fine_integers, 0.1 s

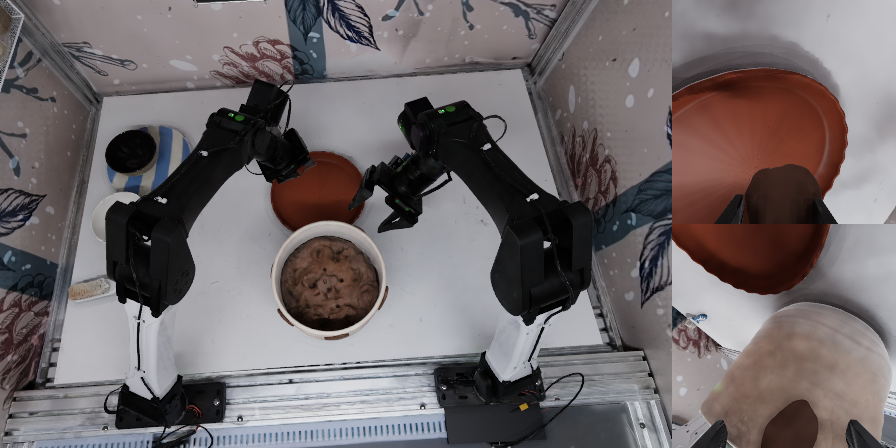R 307 -91 149, -29 65 -71, -48 -73 -48, 67. L 456 34 85, 17 -43 -89, 36 -81 46, 39. Camera 27 -23 840, 36 -1 -93, -6 -100 -1
30718,-9117,14931,-23856,5007,5919,6714,45579,3415,8521,26113,5479,1084,3944

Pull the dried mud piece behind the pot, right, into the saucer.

30718,-9104,14943,-23854,4981,5903,6820,46792,3908,8709,26090,5818,1813,3397
